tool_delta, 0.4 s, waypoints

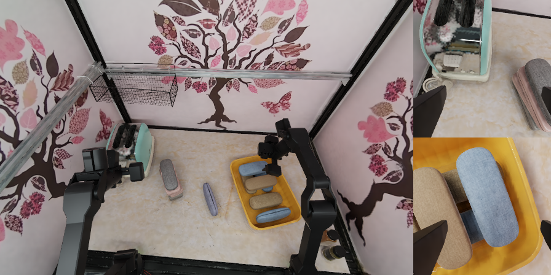R 268 726 464, -28 94 17, 14 -13 98, 85. L -315 593 347, -8 70 71, 99 0 10, 86. Camera 885, 0 77 64, 100 0 0

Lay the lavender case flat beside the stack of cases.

R471487439477498548500 L500500500500499499501
